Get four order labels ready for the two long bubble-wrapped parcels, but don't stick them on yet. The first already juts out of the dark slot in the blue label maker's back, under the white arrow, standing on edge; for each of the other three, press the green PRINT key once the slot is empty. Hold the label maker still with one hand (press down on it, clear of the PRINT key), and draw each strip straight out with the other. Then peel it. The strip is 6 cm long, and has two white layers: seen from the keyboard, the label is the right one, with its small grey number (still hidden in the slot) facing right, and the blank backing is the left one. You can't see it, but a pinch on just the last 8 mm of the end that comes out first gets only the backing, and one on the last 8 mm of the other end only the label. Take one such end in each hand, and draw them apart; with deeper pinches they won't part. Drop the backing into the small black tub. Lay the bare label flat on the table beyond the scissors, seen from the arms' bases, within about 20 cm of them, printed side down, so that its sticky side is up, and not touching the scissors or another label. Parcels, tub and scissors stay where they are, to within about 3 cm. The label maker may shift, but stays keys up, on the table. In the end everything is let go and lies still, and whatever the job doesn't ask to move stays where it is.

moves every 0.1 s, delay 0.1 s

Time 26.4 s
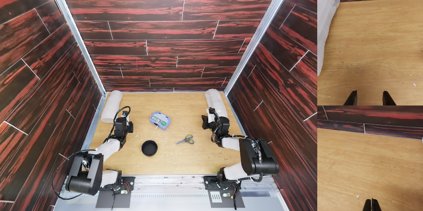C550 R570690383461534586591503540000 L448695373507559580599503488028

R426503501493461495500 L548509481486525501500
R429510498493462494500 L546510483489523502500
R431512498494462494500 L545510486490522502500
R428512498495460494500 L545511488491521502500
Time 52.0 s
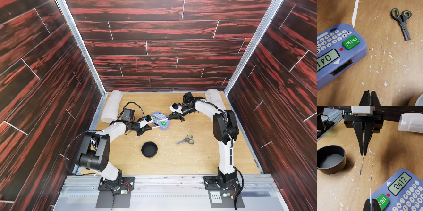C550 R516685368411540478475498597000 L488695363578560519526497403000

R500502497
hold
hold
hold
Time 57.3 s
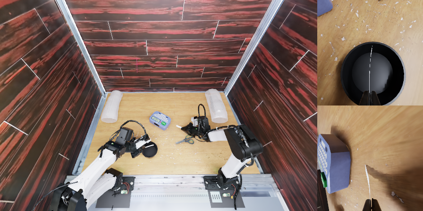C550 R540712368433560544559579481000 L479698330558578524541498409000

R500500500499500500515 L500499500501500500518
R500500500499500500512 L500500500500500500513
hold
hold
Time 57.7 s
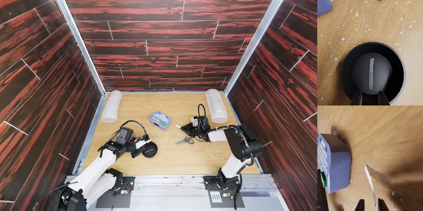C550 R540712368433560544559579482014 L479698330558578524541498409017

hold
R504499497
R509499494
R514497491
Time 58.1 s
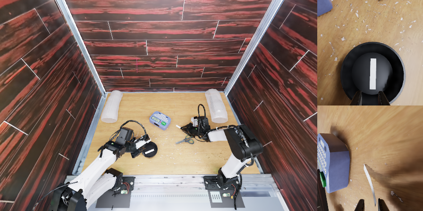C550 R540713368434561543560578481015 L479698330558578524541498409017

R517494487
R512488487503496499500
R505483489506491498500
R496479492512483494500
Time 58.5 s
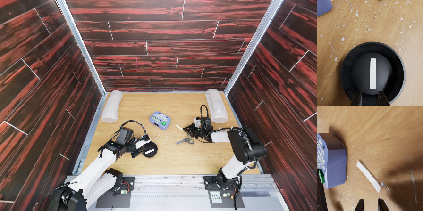C550 R544711366434561543561578482015 L479698330558578524541498409017

R492477494516477491500
R487472499522470489500
R483469500526465487500
R481471499528462487500
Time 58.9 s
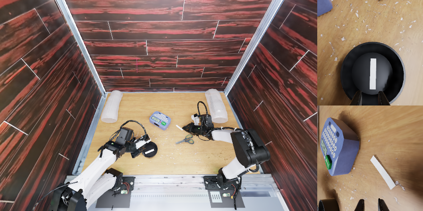C550 R542705366430561538569571513015 L479698330558578524541498409017

R479474495529460487500
R472480495529459487485 L502499506500499500510
R467486496529458487485 L504499511501497499510
R456492500531455488500 L507498524501493499506
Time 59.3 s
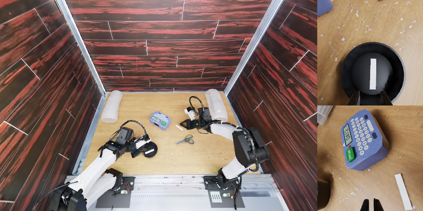C550 R535697367426560530565553554002 L479698330558578524541497409024

R450494504534453489500 L510497535502490499500
R446497506534454491500 L512495546503487498500
R446499507533456493500 L513494552505485498500
R457505504527465495500 L512497550505484498500
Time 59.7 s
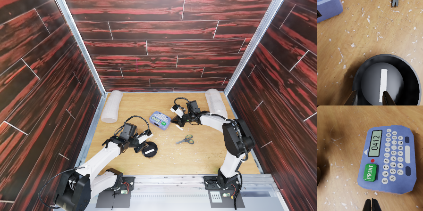C550 R519696371422561516536521591000 L482700339556579525548494413027

R467510502520472497500 L512495547506484497500
R483515497511483498500 L509500542506485497500
R492517497505490500500 L507504537505485498500
R498519495501495501500 L507507535505486498500
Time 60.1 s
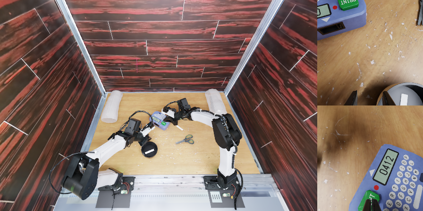C550 R509700373422562508510499600000 L485702352552578535560495420027

R500522495499497501500 L507508535505485498500
R507535489494499497500 L507508535506485498500
R513545484489500493500 L507508534506486498500
R517548481487502489500 L506507531506487498500
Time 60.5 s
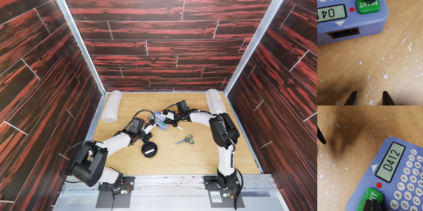C550 R509705372422562507508499600000 L486706358548578540568495427027

R522553477484504486500 L505506529506488498500
R522552478483504486500 L503503524506490498500
R521550478483504486500 L502500519506492498500
R517532481487503490500 L501497514505494499500
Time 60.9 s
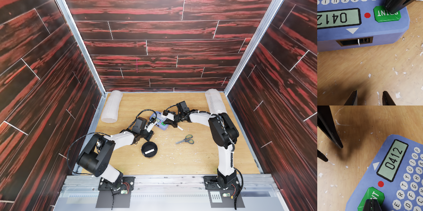C550 R509706372422562507508498600000 L487710364545576547575496434027

R513513484491501493500 L501497510504496499500
R508495491495500498500 L501499509503497500500
R502476498499499503500 L502501509502497500500
R498479509499499505500 L504503512502498500500
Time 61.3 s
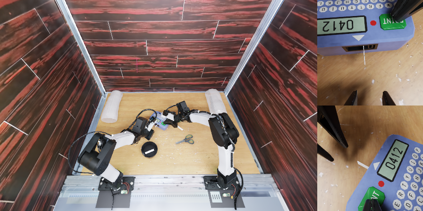C550 R509706372422562507507498600000 L488709366544575549576497436027

R493485518498498508500 L505504514502498500500
R489494526498496510500 L506504515502498500500
R489509529496494509500 L507504515503498500500
R492515522495494507500 L506502513503498500500
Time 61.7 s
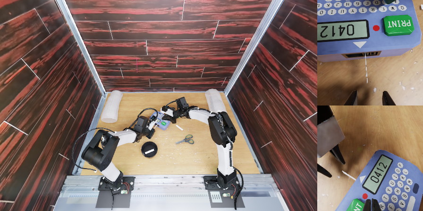C550 R506701379418557507505496600000 L489711369544575549577496436027

R494511515495494506500 L504502511503498501500
R497502504496495505500 L502501508502498501500
R499497499497497504500 L501500506
R501497496496498503500 L500500505
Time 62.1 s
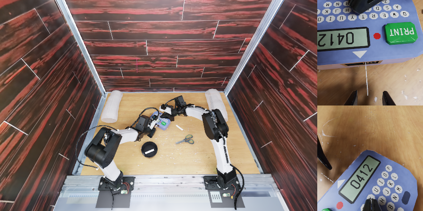C550 R503705385416554503501497600000 L491711371544575549577497436027

R502499496496498503500 L499501504
R502499496496499502500 L499502503
R503499497496499502500 L499502503
R503500498496499501500 L499502503
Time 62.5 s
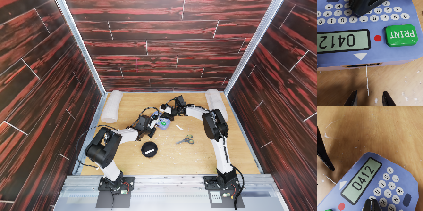C550 R503705385415553502500497600000 L491711371544575550577497436027

R502500499497500501500 L499501502
R501501499
hold
R500502499
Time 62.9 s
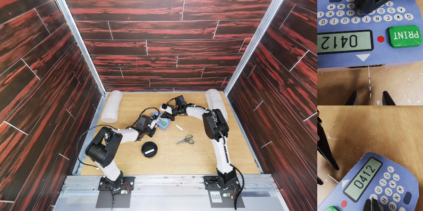C550 R504704385414552500500499600000 L490711372543575551578498437027

R500502499
R500502500
R500502500
R500502500
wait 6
R501506500 L500501499500500500472
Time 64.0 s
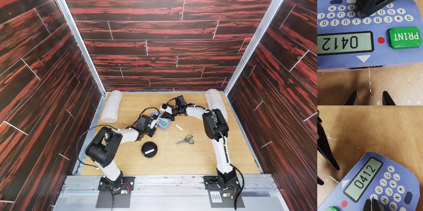C550 R504705385414552500500500600000 L491711372543574551578498437027

R502510501 L500501499500500500472
R509529497496502494500 L500501499500500500490
R516545494491503489500
R522557490488506483500
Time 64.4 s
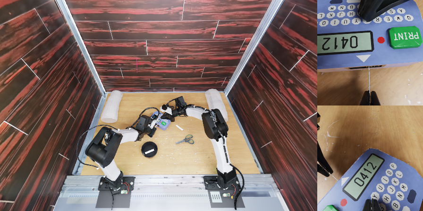C550 R504707384414551499500501600000 L491711372543574551578499437000

R529573486484508478500
R528572486484508477500 L499501498
R528571486485508478500 L497501496
R528571486485508478500 L494502491
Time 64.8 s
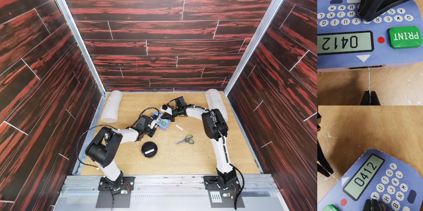C550 R504707384414551499499501600000 L491711372543574552578499437000

R528571486485508478500 L492503487
R528571486485508477500 L488504481
R528571486485508477500 L486504478
R528571486485508477500 L484504476
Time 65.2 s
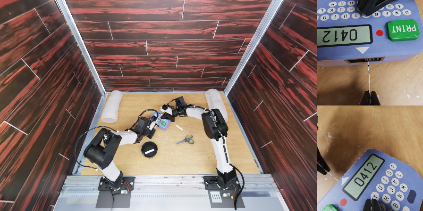C550 R504707384414550499499501600000 L488712368543573553578499437000

R528571486485508477500 L484503477
R528571486484508477500 L486500478
R528571486484508477500 L487496481
R522554491489506483500 L489486485
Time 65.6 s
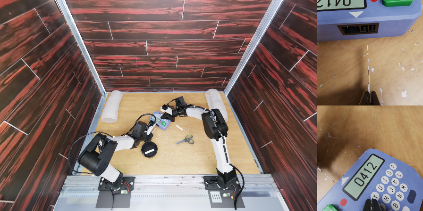C550 R504707384414550499499501600000 L484714360542575551578498437000

R516538496493504488500 L489480487
R508516499497502494500 L490478491500507499500
R499493502502500499500 L491480493499512500500
R496482496 L492482494498524501500
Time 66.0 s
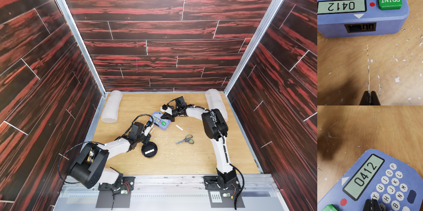C550 R504707384413550499499501600000 L481708358545574551577498436000

R492472490 L497479495499535501500
R494470479501499499540 L500475496501542499500
R493469467502496500540 L504478492500547499500
R496472457503492502530 L505486485499543499500
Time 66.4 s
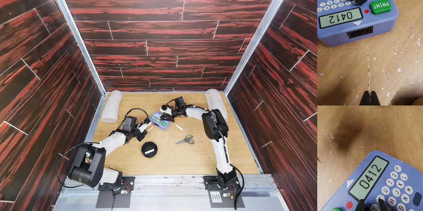C550 R503705381414551497499503600027 L479703361555574539559499419000

R498479452503488503505 L506489482498537498500
R499484452503485505500 L505492481498525497500
R499486452503482507500 L504493485499516497500
R496485458504484507500 L503494489499509497500
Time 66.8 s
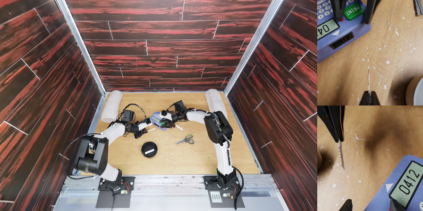C550 R503705367414550488489504599043 L481701359563575520532498405000

R494486463503486506500 L502493494499506497500
R489485472503491505500 L502493497499504497500
R486485481503494503500 L501492498499503497500
R484484488503497503500 L501493499500502497500
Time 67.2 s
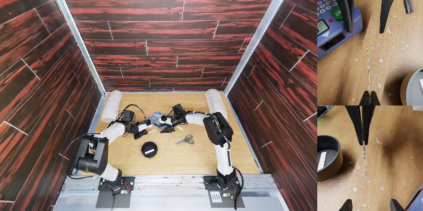C550 R501705357414547478477503597043 L482701357565575516527497404000

R482484492503498502500 L501496499
R485485496503500502500 L501498499
R487486499503500502500
R492487502503501501500
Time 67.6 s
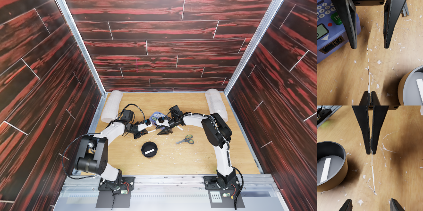C550 R496704354414545475474503596043 L482699357567573514525496403000

R495488503503501501500
R496489503504501501500
R497489503504501501500
R497489502504500501500
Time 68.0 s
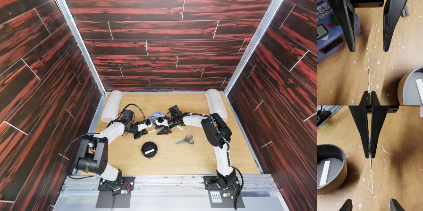C550 R496704354414545476474503597043 L482699357567573514525496403000

R498490501503500500500
R498490501503500500500
R498490501503500500500
R499490501
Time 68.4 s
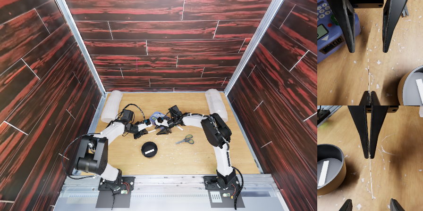C550 R495704354414546476475502597043 L482699357567573514525496403000

R499490502
R499493502
R500497501
hold
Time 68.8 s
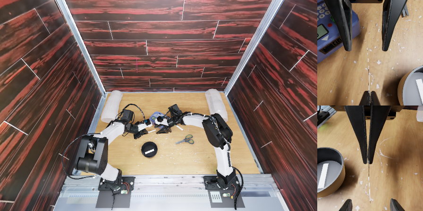C550 R495701355414546478475500597043 L482699357567573514525496403000

R501502499
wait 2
R499499500
R498497499
R498496499
R498496499
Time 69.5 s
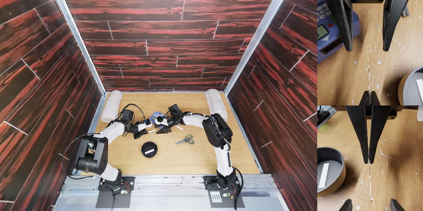C550 R495701354414546477475500597043 L482699357567573515525497403000

R498496500
R499497501
R499497501
R499497500
R499498500
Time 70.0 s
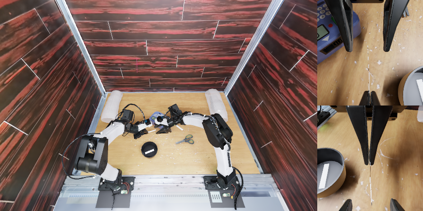C550 R495701354414546477474500597043 L482699357567573515525497403000

hold
hold
hold
hold
R500501500500500500460
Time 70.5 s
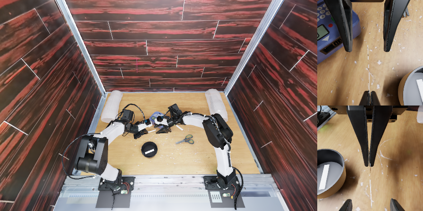C550 R494700354414546477474500597043 L482699357567573515525497403000

R500501500500500500460
R500501500500500500478
hold
hold
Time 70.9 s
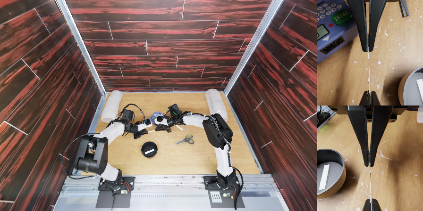C550 R494700354414546477474500597000 L482699357566573515525497403000

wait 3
R505499502 L497500499499500502500
R509498505 L494500497499500504500
R514497507500500498500 L491501495498500505500
R518496507 L488502492497500506500
R521497509500501497500 L486504490496500507500
R524500510499502496500 L484507488495499509500
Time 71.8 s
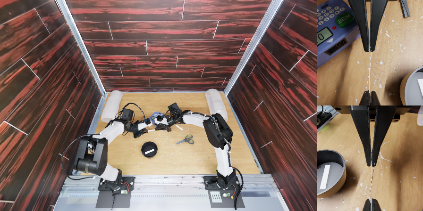C550 R495698355414545476472497596000 L482696358566573516524500403000

R526502510498502495500 L482510487494498509500
R527505512497503495500 L481512486493498510500
R529507513497504494500 L479515486492497511500
R530509513496505494500 L477518485491497512500
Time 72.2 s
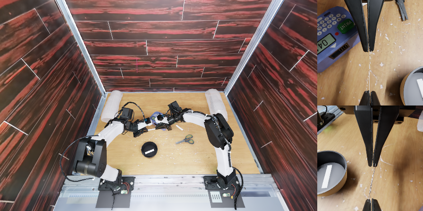C550 R495695355415545475469494595000 L483694358567572517522502402000

R532510514495506493500 L476520484490496513500
R534511516495507493500 L474520483490495513500
R536511517495507492500 L472521483489495514500
R537512518495508492500 L470523482489494515500
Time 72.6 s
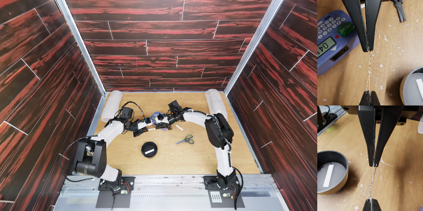C550 R495694355415545473467493594000 L483693358568572517520504402000

R537513518494509491500 L470524482488494515500
R536515518494509491500 L470526482488493515500
R531513516494508493500 L475523483489495513500
R512508501497502496500 L491515485493500507500
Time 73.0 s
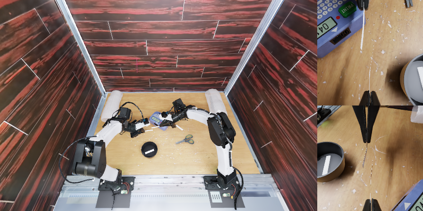C550 R504696361415549479475497597000 L476696357559579516526501403000

R501506492498498498500 L496511486494501504500
R501505494 L499509489496501502500
R502504496 L501505493
R502503499 L501502497
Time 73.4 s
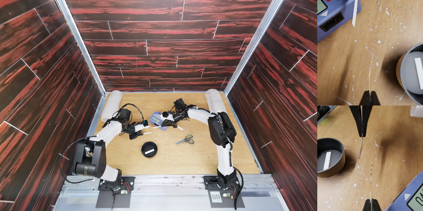C550 R505697360417551478474499597000 L474700353554583512527497404000

R502503500
R501503500 L502499500
R501502500 L502499500
R501502500 L502499501
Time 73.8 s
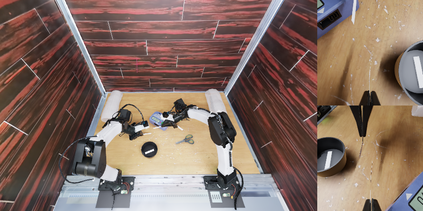C550 R505697360417551478474500597000 L474700353554583512526497404000

R501502500 L502498501
R501502500 L501498501
R500502500 L501499501
R500502500 L501499501
R500502499
R500502500
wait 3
R506500501496505499500 L501499496
R512498502491510497500 L502498491499498499500
R525495503482520494500 L503496482499497499500
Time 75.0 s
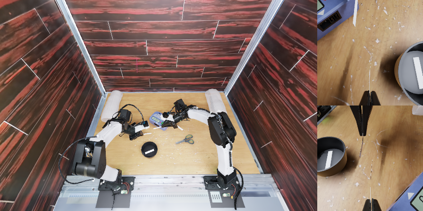C550 R506698359417551477475503597000 L474700353555583512526497404000

R535486508477530493500 L504494476500495499500
R544479512472539492500 L505495472499493499500
R547477515468544492500 L504496472499492499500
R545484517466545494500 L503500474498491500500
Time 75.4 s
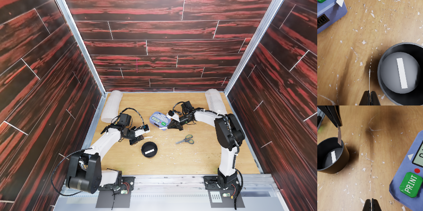C550 R519697359417555490510533594000 L477697343557581515528498404000

R543491517465545495500 L501503475498490501500
R539500517466543497500 L501505476498490502500
R536503518468541498500 L500506477499489502500
R534506520470541500500 L499506483499490502500
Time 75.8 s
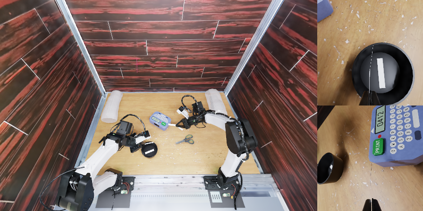C550 R531697362419559503545559567000 L479697333557580517532497405000

R534507522471542501500 L497506489499490502500
R533509523473540502500 L496505498499491503500
R531509525476538503500 L496504502499493503500
R525510523483531503500 L496503506500495503500
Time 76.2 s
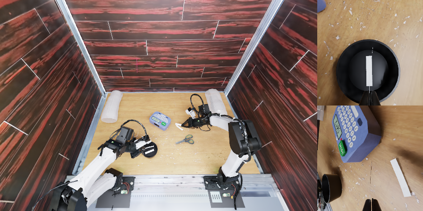C550 R541702367423563514564574522000 L479698328557580519537496407000

R521512520488524502500 L496503506500496503500
R513517515494515501500 L496503506500496503500
R508522513498509501500 L496503506500497502500
R504524510501505500500 L497502505501497502500
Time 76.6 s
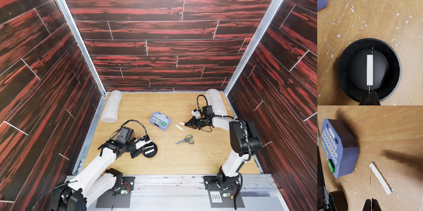C550 R546706371426564521565576496000 L479698328556581520539496408000

R502521509502504499500 L498500504
R502510510504503499500 L499500502
R502502511505502499500
R501499510505501499500
